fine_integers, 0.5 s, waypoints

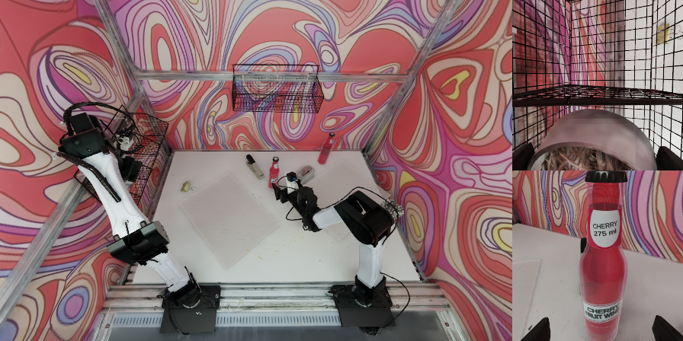R 436 -40 117, 88 46 -14, 46 -89 0, 78. L 301 515 355, 38 31 -87, -4 -94 -35, 89. Camera -130 82 883, 64 -1 -77, -1 -100 1
43551,-3978,11660,-20965,-5119,-18283,7759,30111,51504,35491,-27410,1519,-5356,8934

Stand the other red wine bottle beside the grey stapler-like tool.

49584,-938,10697,-20338,-5015,-18819,7780,30426,41614,38953,-26936,2909,-7460,8332
